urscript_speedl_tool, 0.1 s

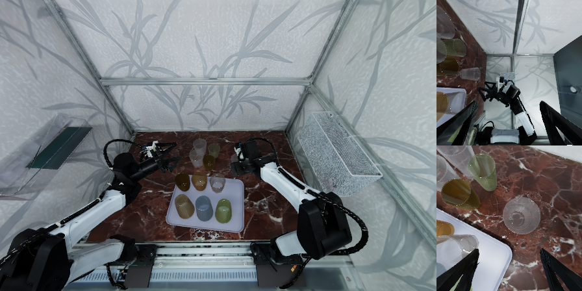R 117 665 412, -18 84 51, 94 -2 35, 94. L -177 509 383, 80 -1 60, -1 -100 0, 95. Camera 799, 0 77 64, 100 0 0

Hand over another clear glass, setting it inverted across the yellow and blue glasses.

speedl(in_tool([0.003, 0.029, 0.025, -0.02, 0.02, 0.06]), a=5) # right
rq_move(0) # right
speedl(in_tool([0.000, 0.000, 0.000, 0.00, 0.00, 0.00]), a=5) # left
rq_move(1) # left
